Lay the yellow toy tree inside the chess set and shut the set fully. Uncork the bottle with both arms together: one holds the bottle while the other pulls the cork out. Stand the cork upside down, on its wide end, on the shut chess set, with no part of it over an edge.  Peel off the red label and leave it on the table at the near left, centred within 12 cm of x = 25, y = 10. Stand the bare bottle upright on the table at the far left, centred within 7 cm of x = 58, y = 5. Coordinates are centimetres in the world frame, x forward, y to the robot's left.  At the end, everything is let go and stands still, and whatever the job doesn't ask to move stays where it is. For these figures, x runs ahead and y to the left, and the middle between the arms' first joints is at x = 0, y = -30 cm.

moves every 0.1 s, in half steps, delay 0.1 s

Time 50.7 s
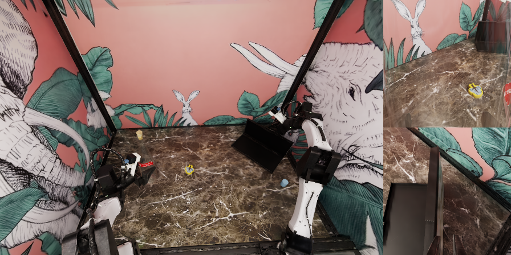C546 R610670416454570555570491570015 L449667354562518576578499437073

R434350457527494487507
R396346451527490487507
R361356445525486487513
R346372448523484489509
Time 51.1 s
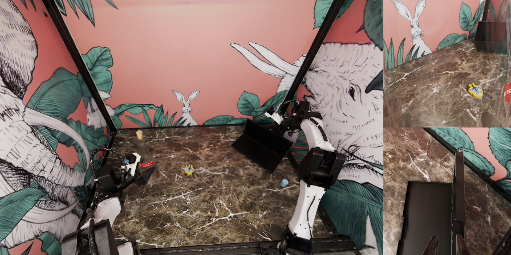C546 R600665408455574550567491573023 L449667354562518576578499437073

R350392447518488491513
R356402447516490493508
R364414447514492495512
R366420449514494495509
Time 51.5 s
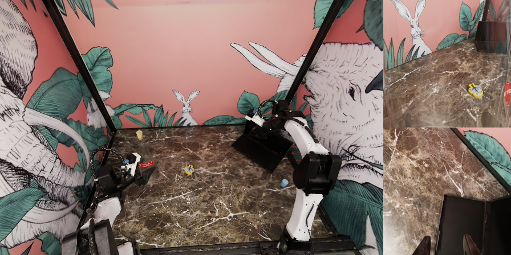C546 R573662398454579540557492581038 L449667354562518576578499437073

R370440450514494497512
R374454450514494499508
R380474452514494501511
R384482460516494503507
